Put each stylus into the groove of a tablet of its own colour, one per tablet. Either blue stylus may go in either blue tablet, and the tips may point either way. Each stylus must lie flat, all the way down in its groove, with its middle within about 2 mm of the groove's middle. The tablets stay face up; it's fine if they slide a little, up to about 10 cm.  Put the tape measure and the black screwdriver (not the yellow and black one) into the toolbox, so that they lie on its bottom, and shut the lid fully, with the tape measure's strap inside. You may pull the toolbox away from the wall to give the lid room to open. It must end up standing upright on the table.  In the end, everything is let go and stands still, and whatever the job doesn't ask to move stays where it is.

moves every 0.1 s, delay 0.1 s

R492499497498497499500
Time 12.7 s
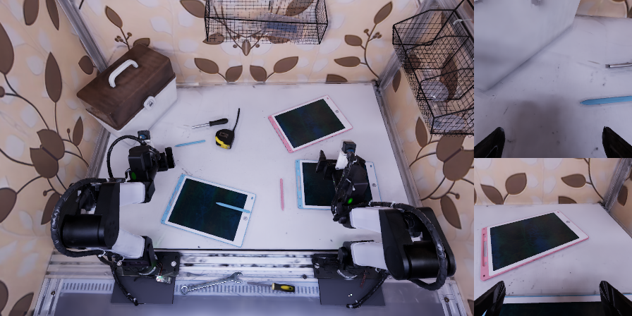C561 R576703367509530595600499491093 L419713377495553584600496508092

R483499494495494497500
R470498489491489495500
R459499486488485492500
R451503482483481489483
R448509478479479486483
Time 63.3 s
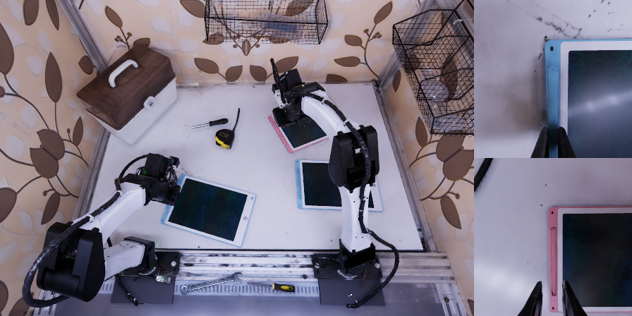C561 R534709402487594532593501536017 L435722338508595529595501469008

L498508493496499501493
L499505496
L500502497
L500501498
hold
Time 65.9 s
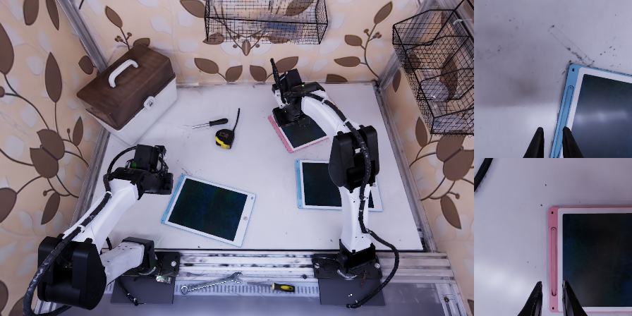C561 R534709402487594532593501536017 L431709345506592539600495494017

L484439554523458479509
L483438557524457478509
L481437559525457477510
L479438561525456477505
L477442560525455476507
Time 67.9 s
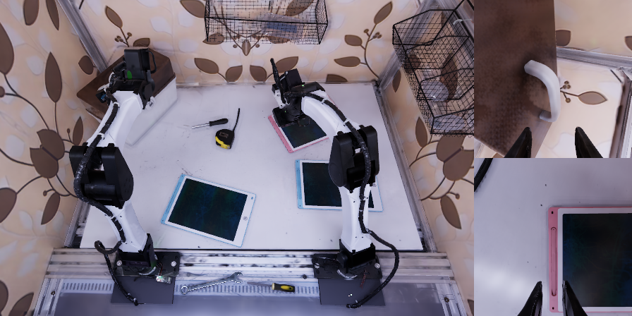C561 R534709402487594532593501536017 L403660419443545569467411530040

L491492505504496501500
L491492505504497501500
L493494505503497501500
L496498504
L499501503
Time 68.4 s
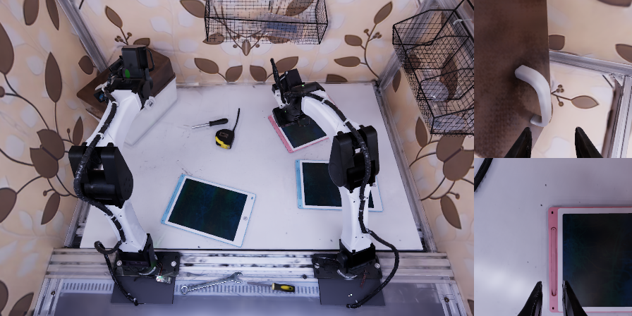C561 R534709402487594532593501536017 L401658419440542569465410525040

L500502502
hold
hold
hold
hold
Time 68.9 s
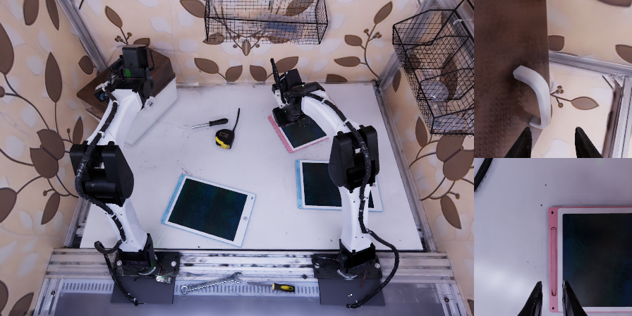C561 R534709402487594532593501536017 L400658420440542568466409525040

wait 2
L496505505
L492511510
L487516515
L486519517
L488518518500502500494
L490515518500503500494
L496508513501504500500
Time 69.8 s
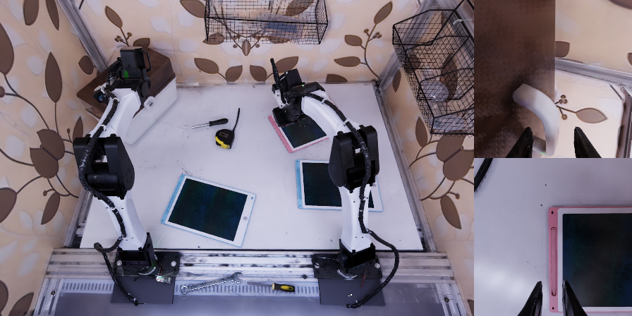C561 R534709402487594532593501536017 L394665425438542566465410524037

L500502509501504500500
L503498505500504500500
L504499504500504500500
L504499503499503500500
L504501502499503500500
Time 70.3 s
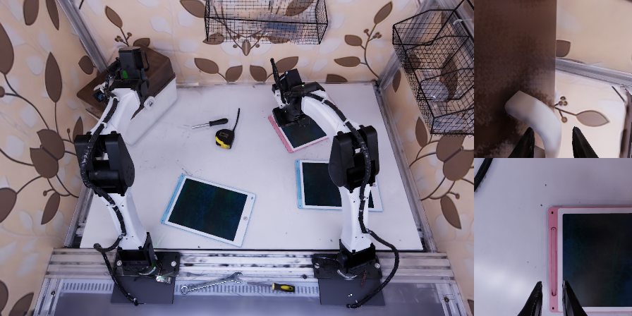C561 R534709402487594532593501536017 L393666427438541567465409523035

L503501502
L503502501
L502501501
hold
L500501500500500500465
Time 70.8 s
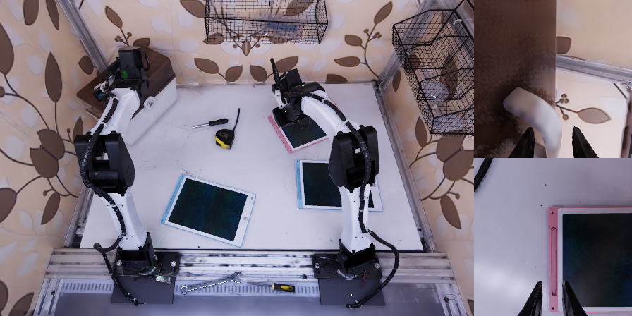C561 R534709402487594532593501536017 L394666428440542568465409525035

L500501500500500500465
L500501500500500500485
L500501500500500500484
L500501500500500500484
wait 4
L507496494500504500490
L513491488500508500490
L519492481499514500490
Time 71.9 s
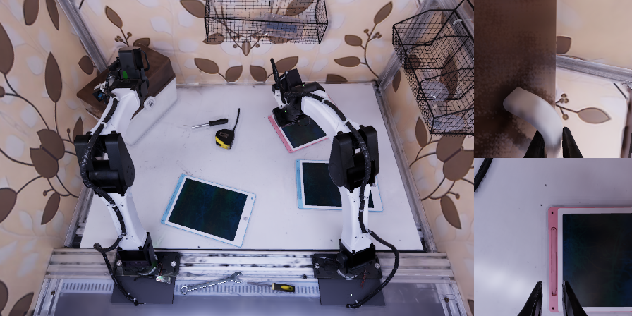C561 R534709402487594532593501536017 L394666428440540569466409524016

L522493474498519500490
L521494473498523500490
L519495476499526500490
L514495481499527500490
L511494484500527501491
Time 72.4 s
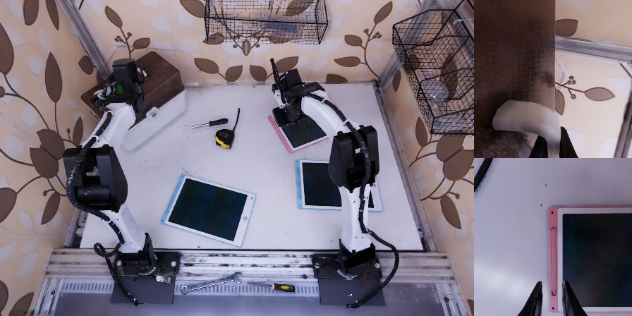C561 R534709402487594532593501536017 L400667419459542581471410533010

L509495487500526501490
L509495488500526502490
L510495488500526501490
L511496488500527501490
L512496488500527501490
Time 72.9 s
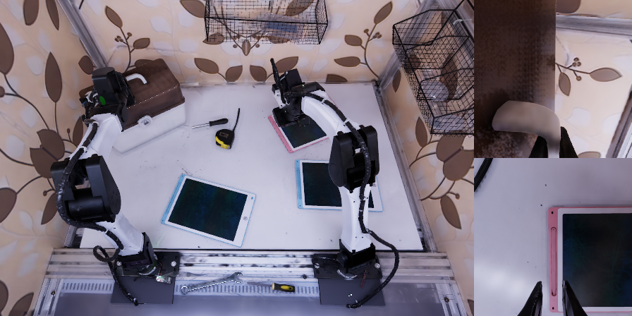C561 R534709402487594532593501536017 L399667416479542588479410538010

L513496488500527501490
L514496488500528501490
L515496487500528501490
L515496487500529501490
L516496488500529501490
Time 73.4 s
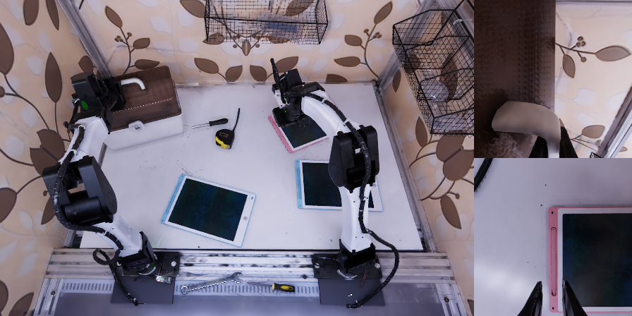C561 R534709402487594532593501536017 L398667413505542591491410542010

L515496489500530501490
L515496491500530501490
L515496492501532500491
L515496492501533500490
L516497491502531500490
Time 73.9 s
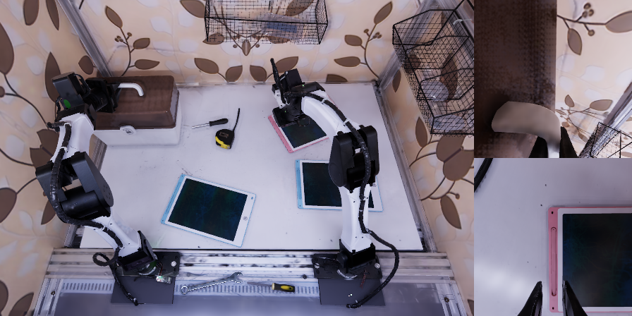C561 R534709402487594532593501536017 L398667412531543585503410544010

L516498490502529500490
L517499489502526500491
L516500489501525500491
L514500490501519500490
L512500490501514500490
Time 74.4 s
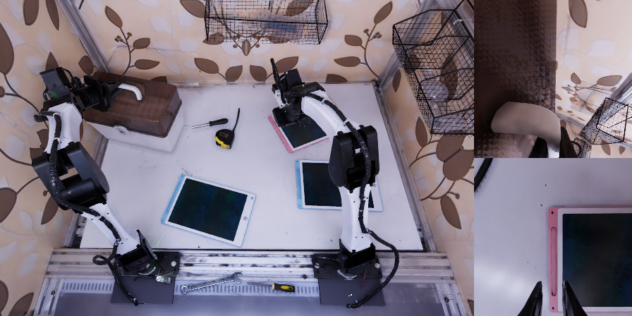C561 R534709402487594532593501536017 L399667411552543574514410542010

L510500490501509500491
L509500492501507500491
L507500494501505500491
L507500495501505500491
L505500495501504500490
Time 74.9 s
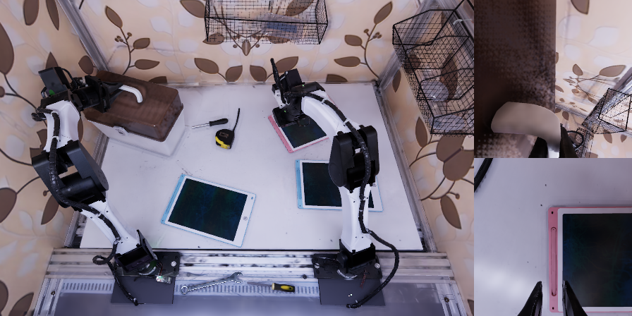C561 R534709402487594532593501536017 L400666410556542572516410541010

L504500497
L502500498
hold
hold
hold
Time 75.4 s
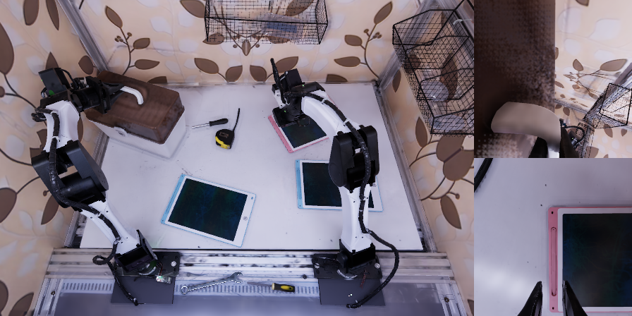C561 R534709402487594532593501536017 L401666409558541570517410539010

hold
L499500500500499500529
L499500500500499500529
L499500500499499500523
hold
hold
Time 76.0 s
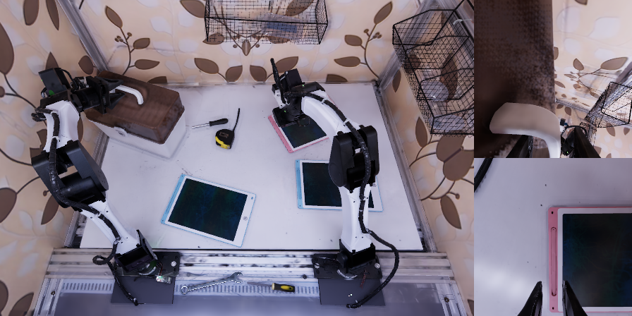C561 R534709402487594532593501536017 L401667409558541570519409538038

hold
hold
hold
hold
hold
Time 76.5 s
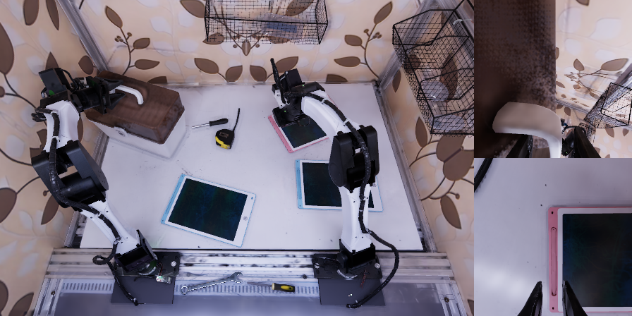C561 R534709402487594532593501536017 L401667409558542570517410539038

hold
hold
L501499500497494505500
L502499500493488511500
L503498498489482516500
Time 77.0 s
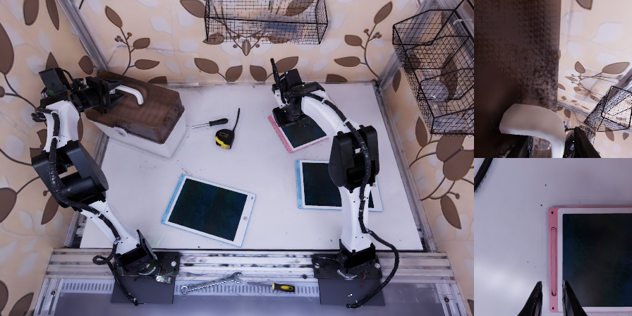C561 R534709402487594532593501536017 L401668409555544571517411542038

L505496495487479520500
L501498493486478522500
L495501493486477523500
L491502493486476524500
L489497494487477526500
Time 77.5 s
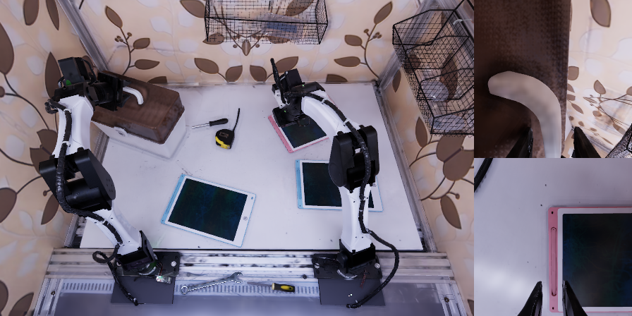C561 R534709402487594532593501536017 L406668408527565570527424560038

L490494492488478528500
L489493491489478529500
L488496491488479530500
L486498491488479531500
L485501492487480533500
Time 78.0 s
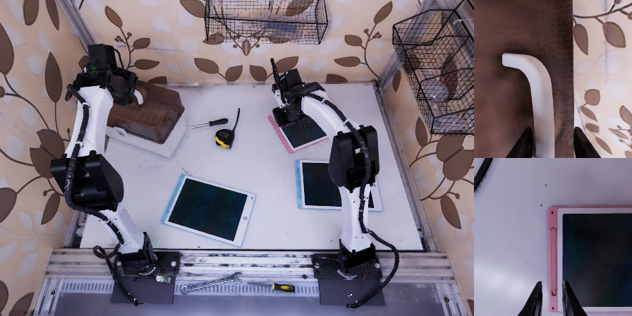C561 R534709402487594532593501536017 L408666407490577563535443574038

L485506491486481535500
L486505491485483537500
L487502489485484538500
L486499488486485540500
L487497488486487542500
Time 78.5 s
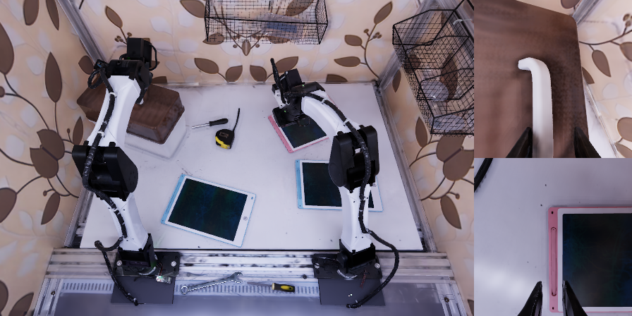C561 R534709402487594532593501536017 L409666407451573548539469587038

L488496488487490541505
L489495489487492539505
L488494490490493529500
L488492492494495520500
L489491494497496512500
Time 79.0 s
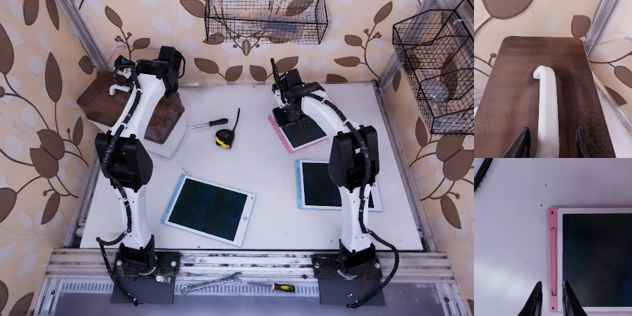C561 R534709402487594532593501536017 L409667405423553536540496592042

L491493495498497509500
L493495496498498507500
L494496496498498506500
L495497497498498505500
L497499498498499503500
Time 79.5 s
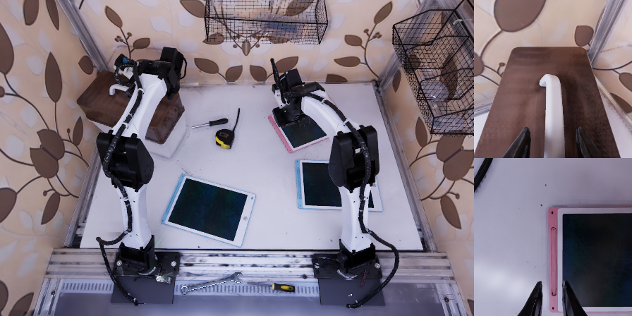C561 R534709402487594532593501536017 L408665404419548534538500592042

hold
L499503500
L500503501
L500503501
L500502501
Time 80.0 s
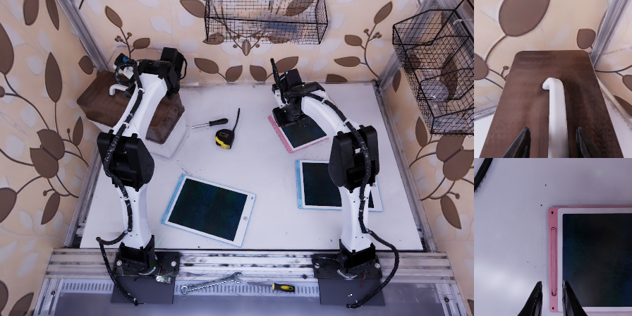C561 R534709402487594532593501536017 L407665403417546532538502593043

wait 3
L499506498
L498511496
L498512494
L497504492
L498490492505501498500
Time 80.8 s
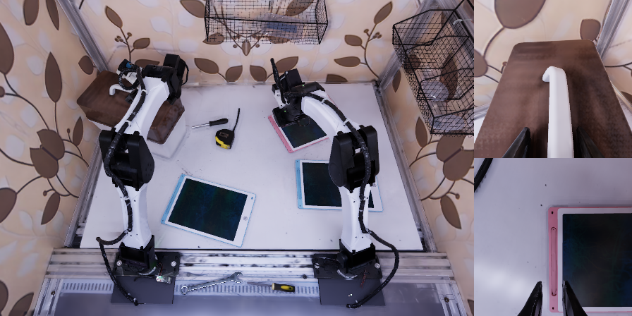C561 R534709402487594532593501536017 L407670403417546531537505593043

L498487490503501498500
L498484490503501498500
L499482490502501498500
L501484490
L504486490
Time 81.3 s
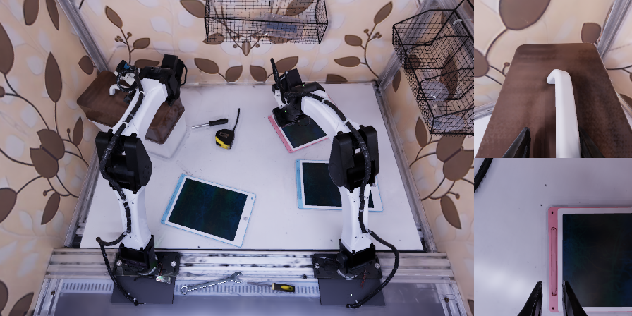C561 R534709402487594532593501536017 L406669402417546531537503593043

L509491492501501498495
L515494494502501498495
L518498495502501498493
L520503497
L514508498
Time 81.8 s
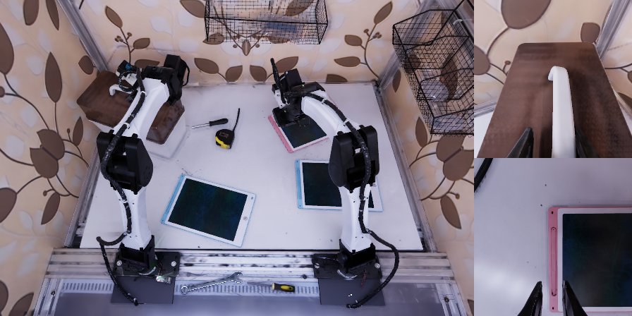C561 R534709402487594532593501536017 L409669401417546532537502593036

L506511500
L502510500
L502509500
L502508499
L502507499
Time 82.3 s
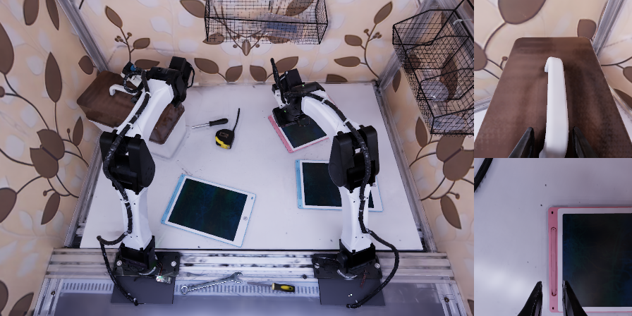C561 R534709402487594532593501536017 L411670401418546533538501593035

L502507499
L502507499
L502506499
L502503500
L501503500
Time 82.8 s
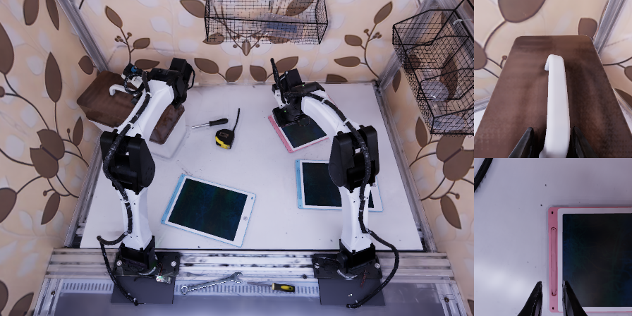C561 R534709402487594532593501536017 L411671401417546533538501593035

L501503499
L501503499
L501503499
L501502499
L501502499
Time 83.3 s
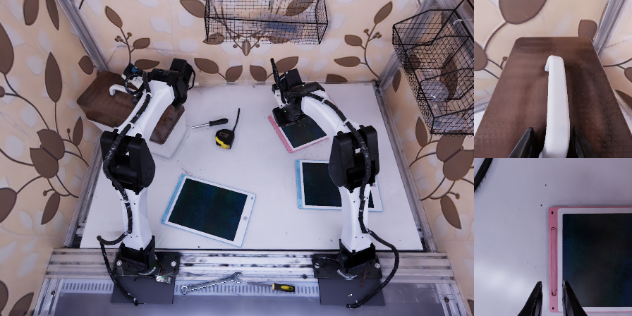C561 R534709402487594532593501536017 L411671401417545533537501593035

L502503499
L502503499
L501502499
L501502499
L501502499499500499465
L501502499499500499465
L501501500499500499484
L501502500499500499483
L501501501500500499483
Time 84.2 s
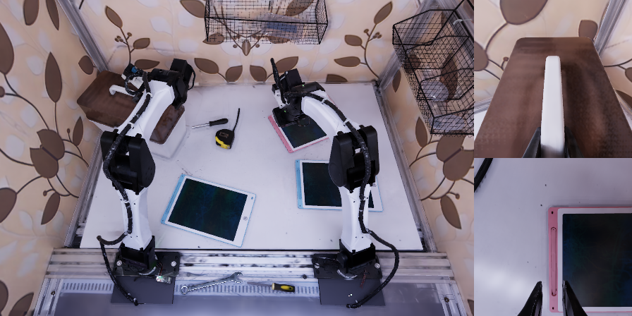C561 R534709402487594532593501536017 L411671401417545533537501593018

L501501501
L501501501
L501501501
L501501501
hold
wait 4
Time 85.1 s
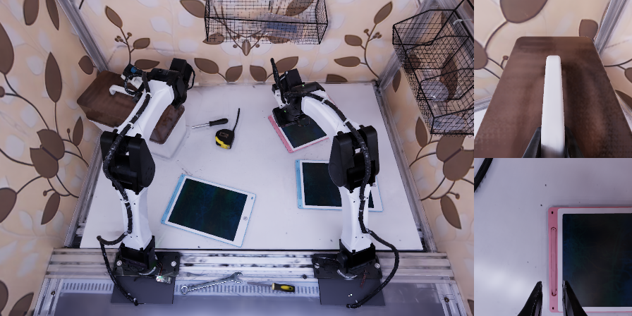C561 R534709402487594532593501536017 L411671401417545533537500593018

L502497500499505500490
L504493499499510500490
L504494497499514501490
L503494497499517501490
L502494499499519500490
L500494501499520501490
L499494503499522500490
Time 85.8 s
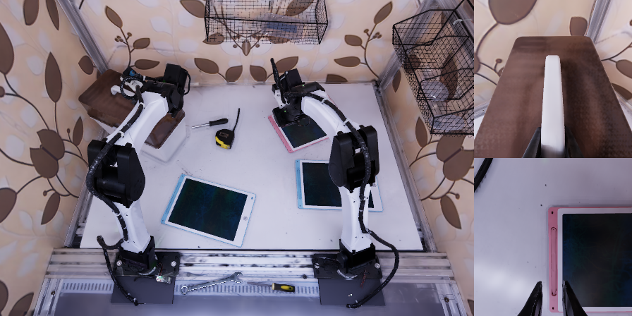C561 R534709402487594532593501536017 L411671398422546544549501587018

L497494505500524500490
L495494506500527501490
L493494507500530501490
L493494509501532501490
L494494510501533501490
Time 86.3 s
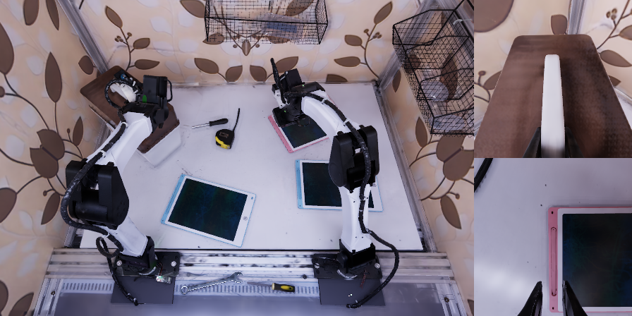C561 R534709402487594532593501536017 L405671397438547562571501570018

L495494511501533501490
L496494511502533501490
L497495510502532501490
L498495509502531501490
L497495508502530501490
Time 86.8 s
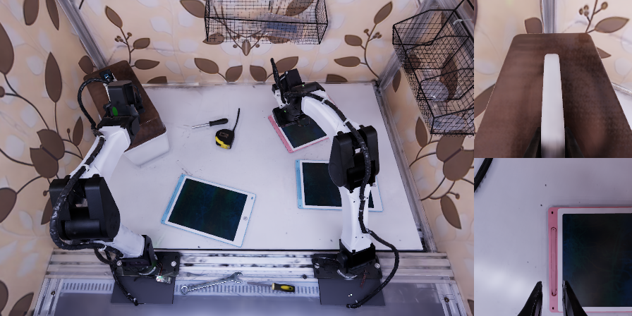C561 R534709402487594532593501536017 L398671400458548577588501548018

L496495507502530501490
L495495506502529501490
L495495507503528501490
L493494509503528501490
L491494511503528501490
